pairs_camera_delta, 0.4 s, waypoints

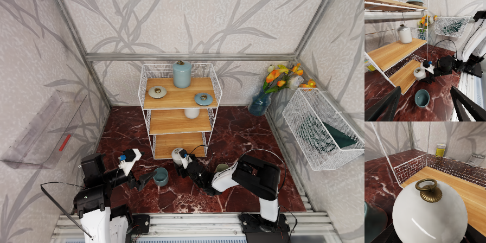R -9 200 885, -53 -36 77, 81 -48 33, 75. L -135 162 637, 78 -26 58, 59 63 -51, 94. Camera 880, 1 -63 -77

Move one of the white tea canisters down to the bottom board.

R: position x=-53 y=-45 z=+27 rotation rx=+3.9 ry=-7.0 rz=+1.2 grip=-13 | L: position x=+0 y=+0 z=+0 rotation rx=-0.1 ry=+0.1 rz=+0.0 grip=+1
